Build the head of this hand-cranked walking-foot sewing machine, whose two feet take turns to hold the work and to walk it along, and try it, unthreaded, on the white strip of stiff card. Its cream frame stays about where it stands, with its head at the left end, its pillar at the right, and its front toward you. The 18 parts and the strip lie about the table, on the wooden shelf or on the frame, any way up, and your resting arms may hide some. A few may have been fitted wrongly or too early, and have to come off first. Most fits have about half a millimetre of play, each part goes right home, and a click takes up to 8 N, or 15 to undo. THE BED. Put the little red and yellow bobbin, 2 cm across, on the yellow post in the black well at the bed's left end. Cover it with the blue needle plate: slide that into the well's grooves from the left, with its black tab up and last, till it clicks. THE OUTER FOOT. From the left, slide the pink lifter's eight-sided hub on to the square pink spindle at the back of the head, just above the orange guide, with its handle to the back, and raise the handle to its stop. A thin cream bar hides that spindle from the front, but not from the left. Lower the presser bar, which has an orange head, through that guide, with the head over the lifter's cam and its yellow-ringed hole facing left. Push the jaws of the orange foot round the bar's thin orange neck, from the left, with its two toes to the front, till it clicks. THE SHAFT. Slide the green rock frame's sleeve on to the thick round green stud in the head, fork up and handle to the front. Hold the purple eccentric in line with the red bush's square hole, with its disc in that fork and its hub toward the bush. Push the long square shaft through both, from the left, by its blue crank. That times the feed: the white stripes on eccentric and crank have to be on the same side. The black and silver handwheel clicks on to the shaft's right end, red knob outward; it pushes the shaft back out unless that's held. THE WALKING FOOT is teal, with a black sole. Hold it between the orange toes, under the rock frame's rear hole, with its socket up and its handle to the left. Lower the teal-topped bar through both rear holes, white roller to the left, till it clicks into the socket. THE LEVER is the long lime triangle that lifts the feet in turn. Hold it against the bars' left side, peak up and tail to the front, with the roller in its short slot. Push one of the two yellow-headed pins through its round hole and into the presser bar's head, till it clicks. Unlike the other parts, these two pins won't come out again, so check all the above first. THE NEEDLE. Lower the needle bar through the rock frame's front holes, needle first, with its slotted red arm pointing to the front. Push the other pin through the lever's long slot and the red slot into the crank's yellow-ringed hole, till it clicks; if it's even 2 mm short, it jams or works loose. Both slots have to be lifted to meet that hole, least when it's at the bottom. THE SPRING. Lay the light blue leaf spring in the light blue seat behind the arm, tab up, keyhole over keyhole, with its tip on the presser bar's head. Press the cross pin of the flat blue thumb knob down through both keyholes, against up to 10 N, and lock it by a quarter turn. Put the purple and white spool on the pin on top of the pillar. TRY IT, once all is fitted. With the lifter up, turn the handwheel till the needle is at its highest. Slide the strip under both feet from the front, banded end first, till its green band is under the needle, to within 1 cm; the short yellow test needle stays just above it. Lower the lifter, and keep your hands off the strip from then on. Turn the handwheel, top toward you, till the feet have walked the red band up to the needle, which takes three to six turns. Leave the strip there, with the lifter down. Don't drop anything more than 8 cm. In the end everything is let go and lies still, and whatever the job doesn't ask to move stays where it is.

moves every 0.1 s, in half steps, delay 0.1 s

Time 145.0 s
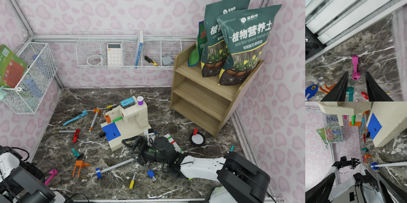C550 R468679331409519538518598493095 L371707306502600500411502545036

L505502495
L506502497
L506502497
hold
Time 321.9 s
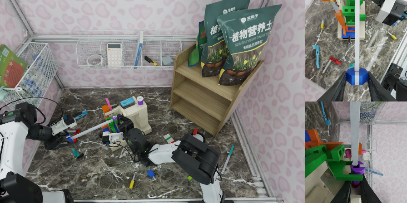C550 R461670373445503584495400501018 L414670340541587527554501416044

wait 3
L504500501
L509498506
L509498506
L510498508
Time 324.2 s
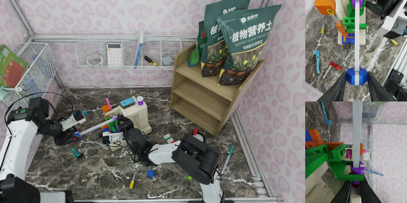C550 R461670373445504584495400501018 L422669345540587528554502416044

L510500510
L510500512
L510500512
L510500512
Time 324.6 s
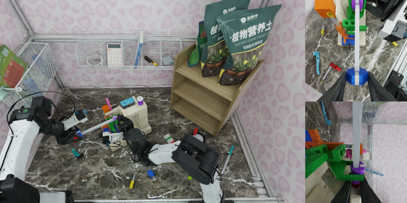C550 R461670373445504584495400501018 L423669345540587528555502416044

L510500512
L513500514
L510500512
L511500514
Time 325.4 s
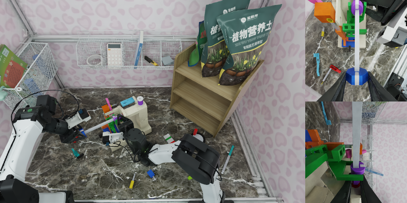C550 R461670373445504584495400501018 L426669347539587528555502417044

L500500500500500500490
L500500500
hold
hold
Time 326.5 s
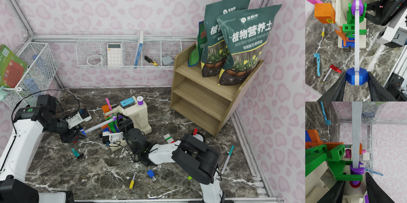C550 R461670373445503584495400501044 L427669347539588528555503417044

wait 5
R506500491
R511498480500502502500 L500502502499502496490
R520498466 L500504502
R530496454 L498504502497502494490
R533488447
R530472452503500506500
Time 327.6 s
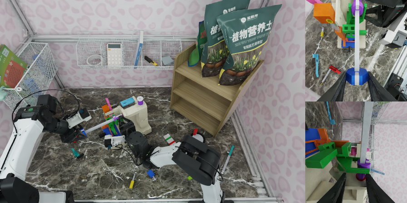C550 R464673369446506584493400503044 L427670347541587527555501416044

R527470460503502508500
R521476472503502506500
R517484472
R515488473
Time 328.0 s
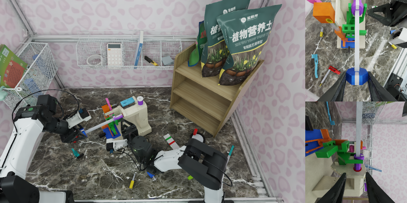C550 R467671365446504584495400502044 L427670347541587527555500416044

R515488471
R515486471502498502500
R515484473
R515484473
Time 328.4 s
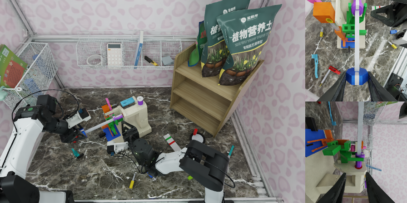C550 R468672362446505584494400502044 L427670347541587527554500416044

R512484477
R509486482
R508486486
R508486488
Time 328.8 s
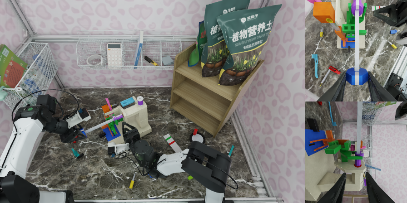C550 R468672360445505584494400502044 L427670347542587527554500416044

R508486488
R508486488
R506488491
R505494493
hold
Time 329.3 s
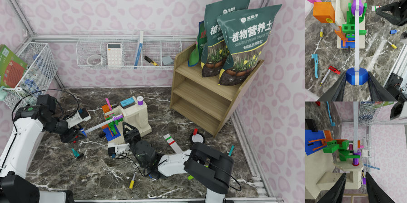C550 R469670359445503584496400501044 L427670347541587527554500416044

hold
hold
hold
hold
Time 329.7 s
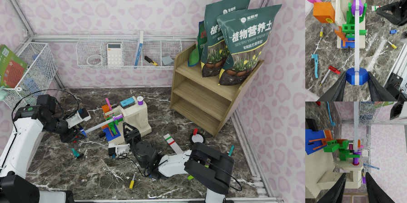C550 R470670359445503584495400501044 L427670347541587527554500416044

L505500503
L510500508
L514500512500498502490
L512500512
L515502514
L517502515
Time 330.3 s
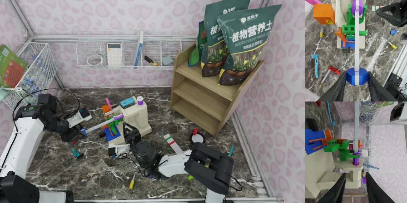C550 R470670359445503584495400501044 L427669348541587527555500416044

L517502515
L517504517
L519504517
L517504517
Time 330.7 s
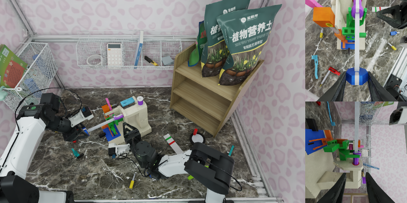C550 R470670359445503584495400501044 L429669349541587527555500417044

L519504517
L519504517
L519502517
L519502517
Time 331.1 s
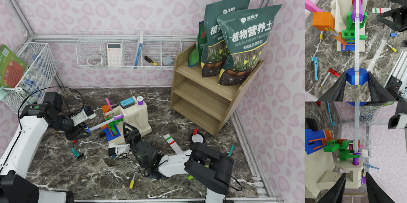C550 R470670359445503584495400501044 L432669350541587527555500417044

L520504519
L519504517
L520504519
L519504517
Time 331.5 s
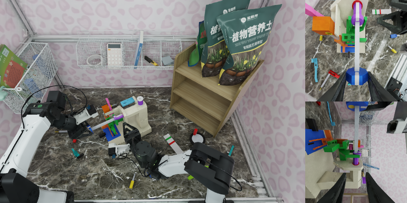C550 R470670359445503584495400501044 L434669351540588526555500417044

L519502517
L519502517
L522504518
L521504516
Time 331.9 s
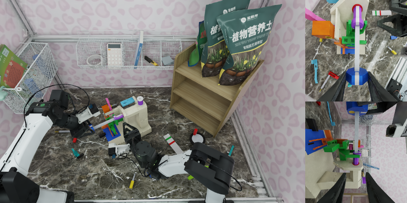C550 R470670359445503584495400501044 L436669352540588526555500417044

L522504518
L521504516
L519504517
L521504516
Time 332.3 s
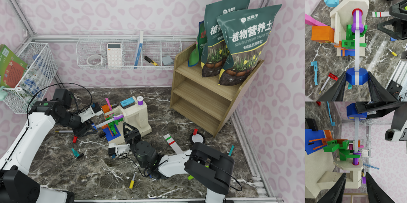C550 R470670359445503584495400501044 L438669354540588526555500417044

L522504518
L522504518
L522504518
L523504516
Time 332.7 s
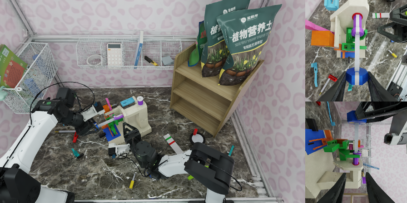C550 R470670359445503584495400501044 L440669355540588526555500417044

L521504516
L521504516
L524504518
L523504516
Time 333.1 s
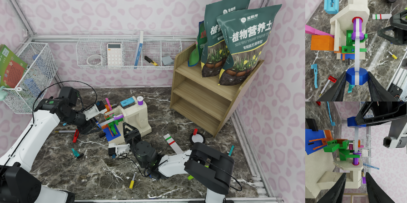C550 R470670359445503584495400501044 L442669356540588526555500417044

L524504518504500499490
L524504518
L523504516
L526502518
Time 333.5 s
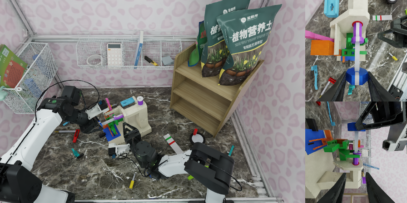C550 R470670359445503584495400501044 L444669357540588527555500417044

L526502518
L526502518
L526504518
L526504518
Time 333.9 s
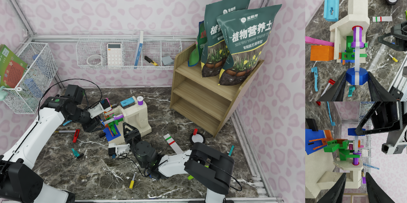C550 R470670359445503584495400501044 L446669359540588527555500416044

L525502516
L525502516
L528504517
L526504518
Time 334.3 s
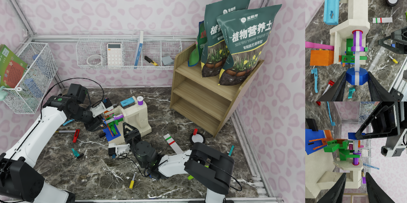C550 R470670359445503584495400501044 L448669360540588527555501417044

L528504517
L528504517
L530504517
L500500500500500500490
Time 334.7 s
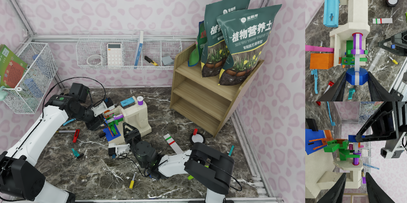C550 R470670359445503584495400501044 L449669361540588526555500416044

L500500500
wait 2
L504502499
L506506501506502497490
L509506502
L513506504504502497490
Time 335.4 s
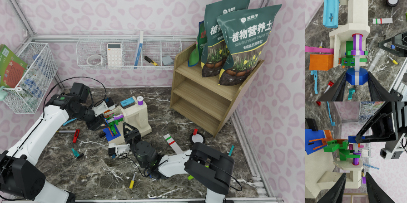C550 R470670359445503584495400501044 L450669361540588527555501416044

L515504505
L518504507
L516504507
L516504507
L516504507
L516504507
L516504507
L513504506
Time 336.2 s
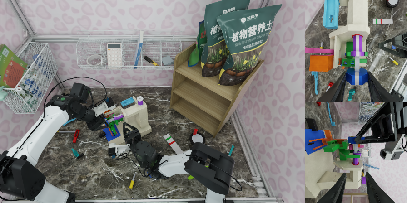C550 R470670359445503584495400501044 L450670361540588527555501416044

L509504504
L507504503
L504504501
L502504502
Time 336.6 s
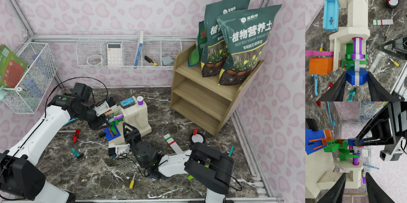C550 R470670359445503584495400501044 L451670362540587528555502417044

L502504502
L502504502
L502504502
L507502505
L512502508
L514502510
L519502513
L523502514
L525502516
L526502518
L526502518
L525502516
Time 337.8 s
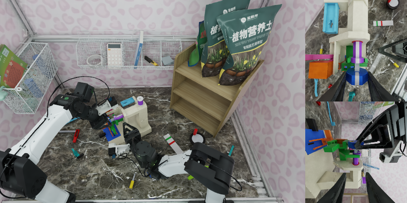C550 R470670359445503584495400501044 L453670363540587528555502417044

L525502516
L527502515
L525502516
L521502512
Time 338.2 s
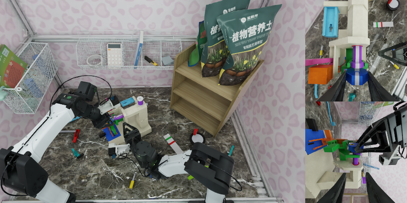C550 R470670359445503584495400501044 L455670364540587528555502417044

L516502511
L516502509
L516502509
L514502510
L514502510
L514502510
L514502508
L514500508
L512498508
L512498510
L512498510
L512498510
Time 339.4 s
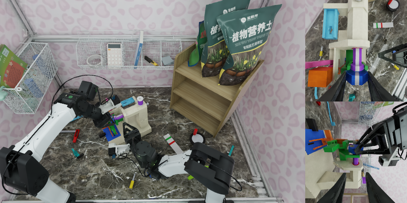C550 R470670359445503584495400501044 L456670364540587528555502417044

L512498508
L510498508
L509498506
L509498506
L509498506
